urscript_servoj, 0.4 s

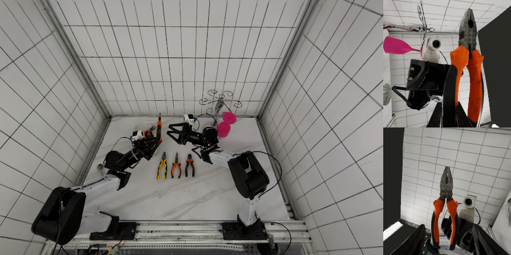R joints 28 108 62 71 -49 101, 361 40 316, 16 95 28, 19 24 -95, 63. L joints -17 77 28 70 40 -106, 310 96 305, 50 -82 27, -10 25 96, 15. Camera -116 -55 899, 65 0 -76, 0 -100 0
servoj([0.4962, 1.8910, 1.0828, 1.2307, -0.8478, 1.7604]) # right
rq_move(83) # right
servoj([-0.2924, 1.3475, 0.4829, 1.2137, 0.6964, -1.8489]) # left
rq_move(215) # left

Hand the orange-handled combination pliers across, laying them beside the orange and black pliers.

servoj([0.5525, 1.9131, 1.1856, 1.1247, -0.7965, 1.7596]) # right
rq_move(80) # right
rq_move(255) # left
